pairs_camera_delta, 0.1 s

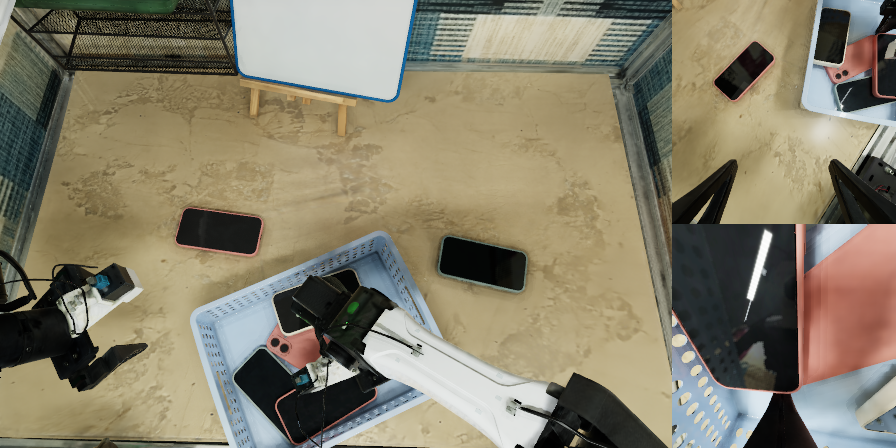R 54 214 704, 10 42 90, -41 -80 43, 0. L -295 130 608, 42 3 91, 55 78 -28, 93. Camera 756, -1 -32 -95

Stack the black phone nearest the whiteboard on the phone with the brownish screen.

R: position x=-9 y=-11 z=-24 rotation rx=-0.6 ry=-1.2 rz=+1.0 | L: position x=+0 y=+0 z=+0 grip=+1
